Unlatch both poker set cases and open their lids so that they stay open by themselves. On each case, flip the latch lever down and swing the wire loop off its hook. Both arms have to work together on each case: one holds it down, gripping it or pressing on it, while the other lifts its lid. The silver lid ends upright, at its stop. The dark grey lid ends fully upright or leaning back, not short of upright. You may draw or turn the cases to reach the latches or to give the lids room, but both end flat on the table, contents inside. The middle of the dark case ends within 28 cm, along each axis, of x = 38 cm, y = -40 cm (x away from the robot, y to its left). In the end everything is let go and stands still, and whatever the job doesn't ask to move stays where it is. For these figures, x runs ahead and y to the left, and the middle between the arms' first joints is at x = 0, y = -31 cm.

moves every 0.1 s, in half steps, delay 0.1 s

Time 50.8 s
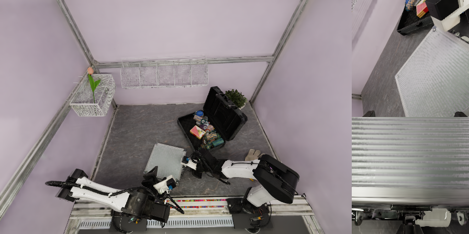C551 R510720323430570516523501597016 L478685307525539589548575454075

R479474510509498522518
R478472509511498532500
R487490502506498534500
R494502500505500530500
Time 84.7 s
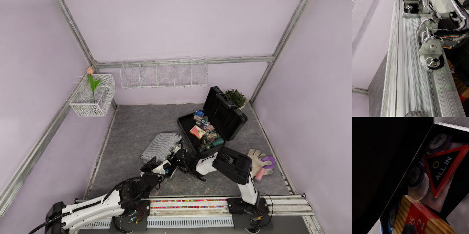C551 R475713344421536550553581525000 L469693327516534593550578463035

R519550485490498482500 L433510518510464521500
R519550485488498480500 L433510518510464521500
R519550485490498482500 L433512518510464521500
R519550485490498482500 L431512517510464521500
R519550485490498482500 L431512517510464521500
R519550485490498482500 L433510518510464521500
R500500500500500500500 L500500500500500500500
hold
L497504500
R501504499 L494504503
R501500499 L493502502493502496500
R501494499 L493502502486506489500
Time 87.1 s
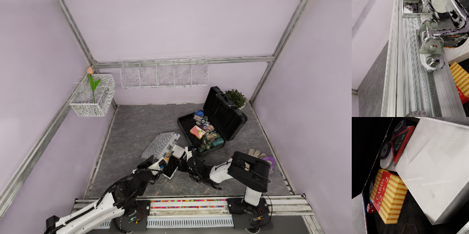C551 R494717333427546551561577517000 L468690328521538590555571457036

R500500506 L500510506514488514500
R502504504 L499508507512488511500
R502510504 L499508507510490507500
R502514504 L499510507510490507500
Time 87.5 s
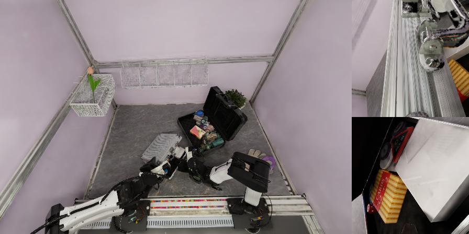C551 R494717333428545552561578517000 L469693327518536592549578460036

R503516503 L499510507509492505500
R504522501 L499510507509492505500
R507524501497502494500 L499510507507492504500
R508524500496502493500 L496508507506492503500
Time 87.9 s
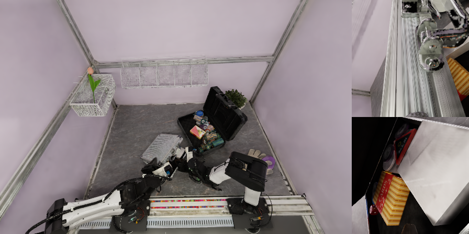C551 R493716334427542553558579518000 L470694326516534593545581462036

R508524500496502493500 L495504509504492498500
R508524500497502492500 L495502509503492497500
R508524500497502492500 L493502510503492497500
R510524498497502492500 L493502510503492497500
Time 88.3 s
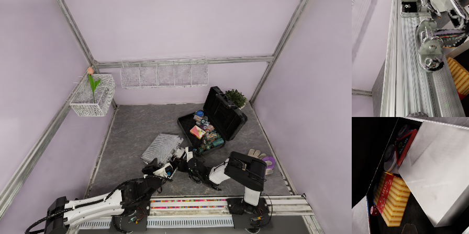C551 R493716334426541554558580518000 L471695326516534593544582463036

R510524498496502490500 L495502509503492497500
R510524498496502490500 L495502509503494497500
R510524498496502490500 L495502509503492497500
R510524498496502490500 L493502510503492497500
R510524498496500490500 L495502509503494497500
R510524498497500492500 L495502509503492497500
R510524498496500493500 L495502509503494497500
R510524498497500492500 L495502509503494497500
R510524498496500490500 L495502509503492497500
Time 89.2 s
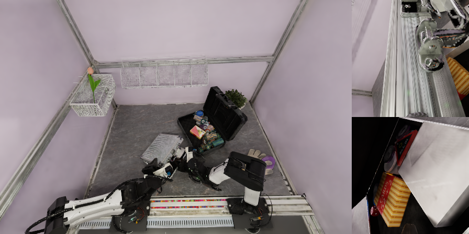C551 R493716334426541554558580518000 L471695326516534593544582463036

R510524498496500490500 L496502507503494497500
R510524498496500490500 L496504504497498497500
R510524498496500490500 L494506500490504496500
R510524498496500490500 L493500502484506488500
R510524498496500490500 L493494502478508479500
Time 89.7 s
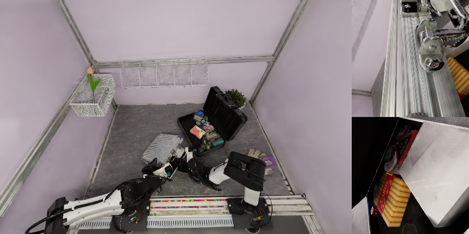C551 R492716334426541554558580518000 L470694326516535592545581462036

R511524500496500490500 L492488506474510472500
R511524500496500490500 L490484507472510468500
R511524500496500490500 L489482509471512464500
R510524498496500490500 L489482509472514462500
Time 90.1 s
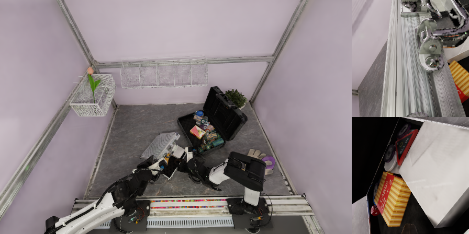C551 R492716333426541554557580518000 L466690328522540589556569454036

R510524498496500490500 L487482510474514464500
R510524498496500490500 L487482510474514464500
R511524500496500490500 L485484513477514467500
R511524500496502490500 L481484515477512467500
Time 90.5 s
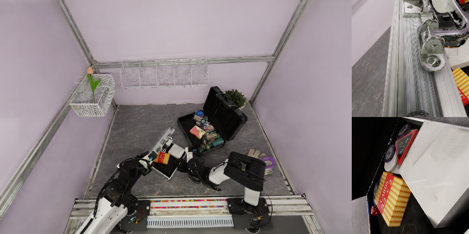C551 R492716333426541554557580518000 L461685332531544584569550448036

R511524500496500490500 L478486515477512469500
R511524500496500490500 L475488515478512471500
R511524500496502490500 L472492518478510471500
R510524498496500490500 L469494518478510471500
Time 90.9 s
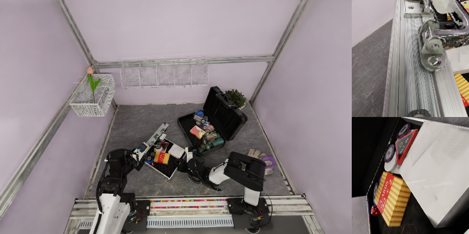C551 R492716333426541554557580518000 L454682336540547579577529444036

R511524500496500490500 L466496518480508472500
R511524500496502490500 L468500516481508474500
R511524500496502490500 L478502509488508483500
R511524500496502490500 L482506507490506487500
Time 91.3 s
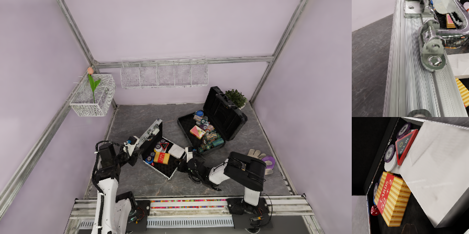C551 R492716333426541554557580518000 L449681340548548574581510442036

R513524501496502490500 L485506505491506492500
R513524501496502490500 L485506505493506493500
R513524501496502490500 L485508505493504493500
R513524501496502490500 L492508500496504499500
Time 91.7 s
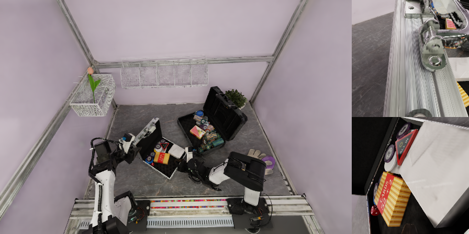C551 R492716333426541554557580518000 L445680342553547571581497442036

R513524501496502490500 L492508500496504502500
R513524501496502490500 L486508503494502500500
R513524501496502490500 L482510505493500499500
R513524504496502490500 L479510508491496497500
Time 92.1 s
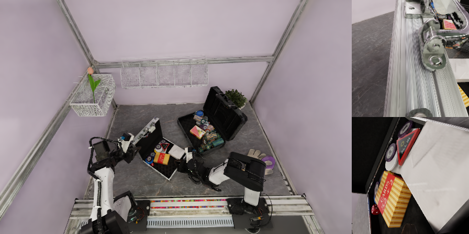C551 R492716332426541553557580518000 L445680342556546569579495439036

R516524507497502489500 L479510508491494497500
R517524508497504489500 L479510508492492500500
R517524508498504490500 L480510506492490500500
R519524509500504489500 L479510505490490502500
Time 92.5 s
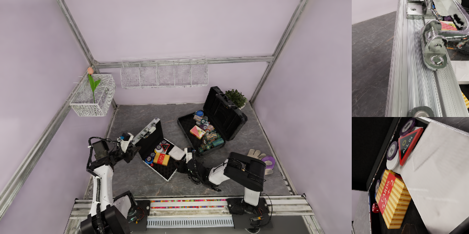C551 R491716332425541552556581518000 L445680342558545567577494437036

R519524509498504487500 L479510505490490502500
R519524509498504487500 L479510505490490502500
R519524509498504487500 L482510505490490502500
R519524509498506487500 L485510505490490502500
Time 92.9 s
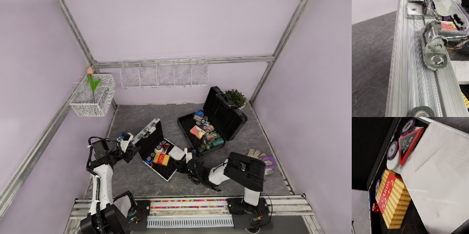C551 R491716332425541551556581518000 L444680343559545567577494436036

R520524511498506487500 L486510503490490502500
R520524511498506487500 L486510503492490503500
R520524511498506487500 L486510503492490503500
R520526511498506487500 L487510502492490503500
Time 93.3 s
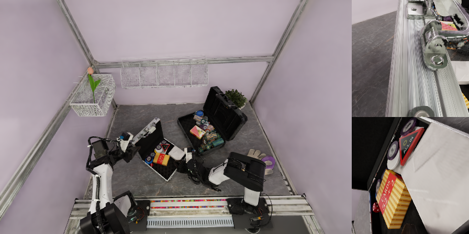C551 R491716332424541551556581519000 L444680343559545567577494436036

R520526511498506487500 L487510502492490503500
R520526511498506487500 L487510502492490503500
R520526511498506487500 L487510502492490503500
R520526511498506487500 L487510502493490502500
R521526509498506487500 L490508502493492502500
R521526509498506487500 L492508500494494503500
R521528509498506487500 L492508500497496503500
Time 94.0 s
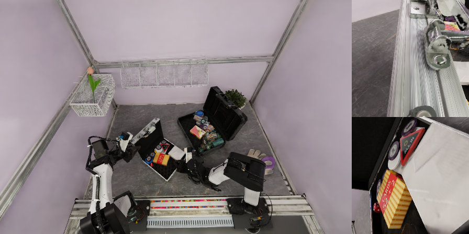C551 R491716332424540552556581519000 L444680343558546567578492438036

R521528509498506487500 L493508499
R521530509497506486500 L494508500
R523530508497506486500 L496506499
R523530508497506486500 L496506499
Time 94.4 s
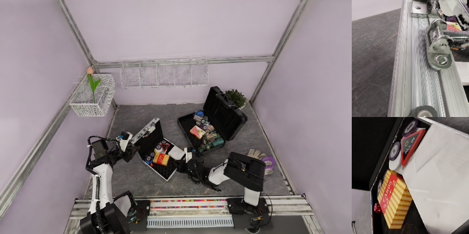C551 R491715332424540552555581519000 L443681343558546567579491439036

R523530508497506486500 L496506499
R523530508497506486500 L496506499
R523530508497506486500 L496506499
R523530508497506486500 L496506499
R523530508497504486500 L496506499
R523532508497504486500 L499506499
R523532508497504486500 L499506499
R523532508497504486500 L499506499
R523532508497504486500 L499506499
R519528507495506482500 L500508497499502504540
R513526507494506478500 L500508494497504503540
R499498510495504482500 L498486493516514510524
